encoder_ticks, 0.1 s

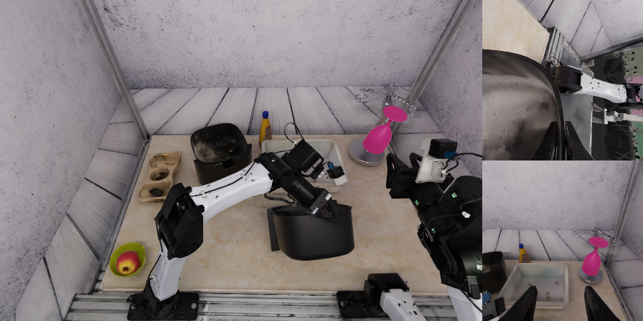R joints 2 30 59 -35 0 0, 215 -304 420, 100 1 -9, 1 -100 -1, 46. L joints -56 114 106 -46 52 -17, 158 -173 252, -46 -73 -50, -61 -16 78, 4. Camera -176 53 880, 65 2 -76, 0 -100 -3
2066,2387,2724,1650,2054,2047,46,1407,3347,3249,1529,2642,1858,4

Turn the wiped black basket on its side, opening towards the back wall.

2066,2387,2724,1650,2054,2047,47,1403,3451,3415,1545,2738,1746,0
